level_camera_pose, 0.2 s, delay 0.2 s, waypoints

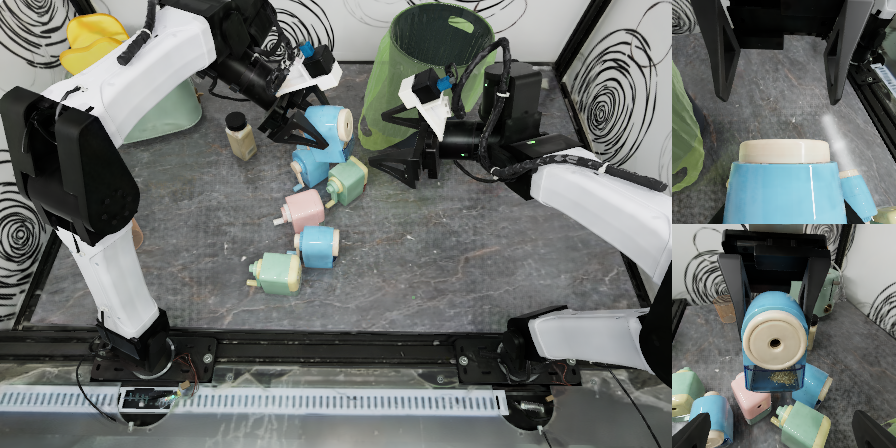R 75 471 418, -93 27 26, 27 0 96, 92. L -18 469 437, 79 58 -22, -25 -2 -97, 57. Camera 703, 0 87 49, 100 0 0
R519618354407527526527500596092 L495617359579558478475498403057

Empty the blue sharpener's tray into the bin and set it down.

R518618354407527525527501596092 L495618359578559479475498403040
